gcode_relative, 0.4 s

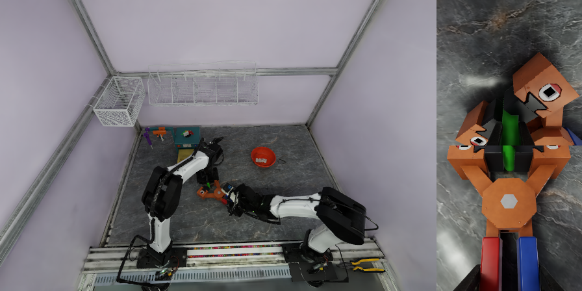R 220 5 28, 41 51 -76, 78 -63 0, 49. L 307 113 56, -2 -1 -100, 13 -99 1, 15. Camera -106 77 873, 63 -2 -78, -3 -100 0

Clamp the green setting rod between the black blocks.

T1 G91 G1 X-0.8 Y-0.5 Z4.9 A-0.1 B0.4 C0.3 S57.6
T2 G91 G1 X0.8 Y-0.4 Z2.0 A-0.1 B0.0 C0.0 S36.1
